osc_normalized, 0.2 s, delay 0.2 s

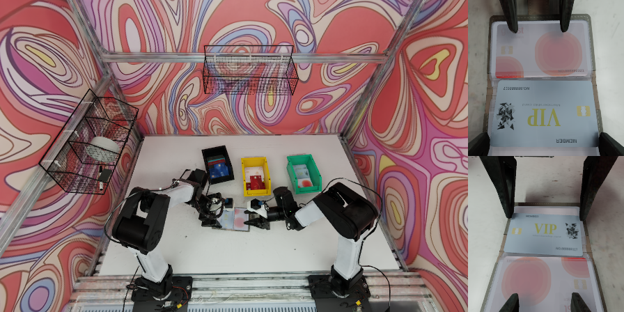R 249 3 21, 6 91 -41, 100 -7 -1, 42. L 257 112 25, -7 -57 -82, -99 12 1, 85. Camera -130 61 878, 64 -1 -77, -1 -100 0

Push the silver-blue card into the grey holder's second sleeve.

[0.000, 0.000, 0.000, 0.000, 0.000, 0.000, 0.04, -0.001, -0.001, 0.003, 0.000, 0.000, 0.000, -0.73]
